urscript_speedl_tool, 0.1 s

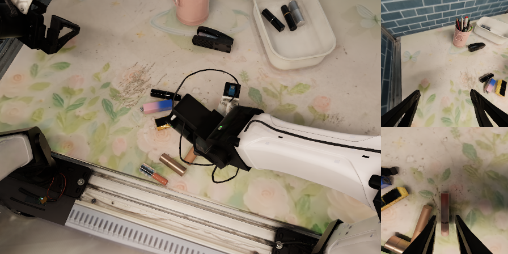R 67 649 258, 10 90 43, 98 -1 -20, 36. L -273 507 464, 48 63 61, 80 -1 -61, 92. Camera 694, 0 91 40, 100 0 0

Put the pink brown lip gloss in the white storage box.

speedl(in_tool([-0.011, -0.004, 0.028, 0.00, 0.00, 0.00]), a=5) # right
rq_move(155) # right
speedl(in_tool([0.000, 0.000, 0.000, 0.00, 0.00, 0.00]), a=5) # left
rq_move(3) # left
